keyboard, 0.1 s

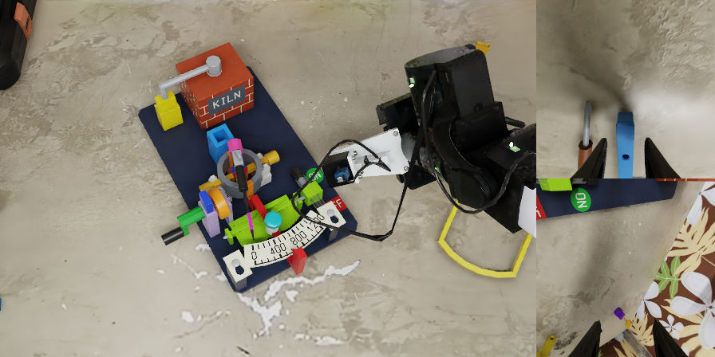R 172 562 367, -12 73 67, -37 -66 65, 49. L -427 676 277, 1 100 1, 99 -1 14, 34. Camera 709, 2 89 46, 100 -2 0

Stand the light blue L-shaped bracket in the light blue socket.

L> f2 s1
